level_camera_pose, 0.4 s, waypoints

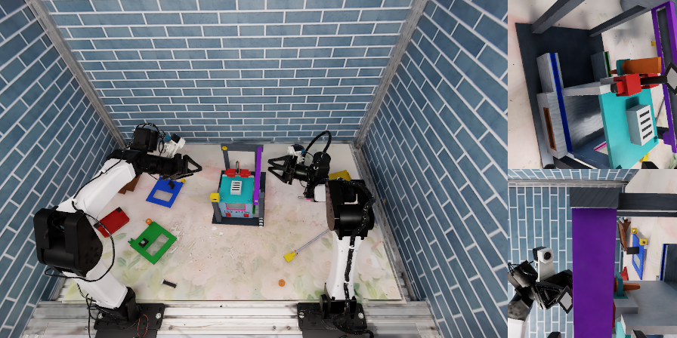R 55 708 585, -95 1 31, 2 100 3, 44. L -219 663 530, 69 64 33, 72 -67 -20, 53. Camera 875, -1 78 63, 100 2 0
R514677396405501531502600503044 L445666382569564533572433480053

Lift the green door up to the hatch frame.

R514677396405501531502600502044 L425671365539587530580452535054
